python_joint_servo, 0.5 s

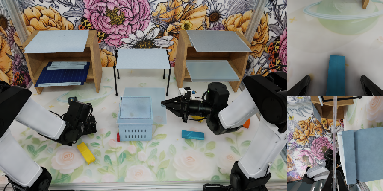R joints 12 94 23 63 -61 90, 287 -92 153, 28 96 -7, -13 -4 -99, 3. L joints -24 86 18 21 -27 -26, 304 252 19, 73 17 -67, 22 -97 -1, 89. Camera -246 11 664, 75 -3 -66, -3 -100 2
right.servo_j([0.204, 1.648, 0.393, 1.105, -1.056, 1.566])
right.gripper.move(0.003)
left.servo_j([-0.420, 1.509, 0.315, 0.360, -0.474, -0.451])
left.gripper.move(0.089)

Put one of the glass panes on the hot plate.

right.servo_j([0.260, 1.855, 0.454, 1.382, -1.073, 1.563])
right.gripper.move(0.000)
left.servo_j([-0.416, 1.538, 0.277, 0.464, -0.461, -0.431])
